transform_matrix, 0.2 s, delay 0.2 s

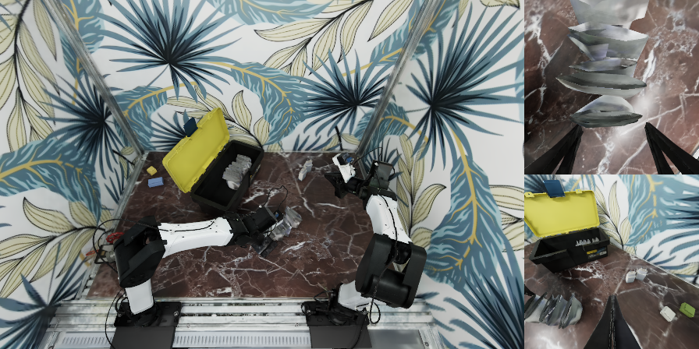R 401 -301 235, 69 62 -38, 67 -74 0, 0. L 231 -74 75, 28 -34 -90, -78 -63 -1, 83. Camera -118 -58 894, 62 -1 -78, -1 -100 0
right matrix: 0.283 0.668 0.689 0.401 0.253 -0.745 0.618 -0.301 0.925 -0.001 -0.380 0.235; gripper: 0.000
left matrix: 0.563 -0.777 0.283 0.231 -0.697 -0.630 -0.342 -0.074 0.444 -0.005 -0.896 0.075; gripper: 0.083

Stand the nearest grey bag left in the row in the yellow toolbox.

right matrix: 0.285 0.667 0.688 0.401 0.252 -0.745 0.618 -0.301 0.925 -0.003 -0.380 0.235
left matrix: 0.551 -0.782 0.290 0.245 -0.689 -0.623 -0.371 -0.086 0.471 0.004 -0.882 0.075; gripper: 0.084
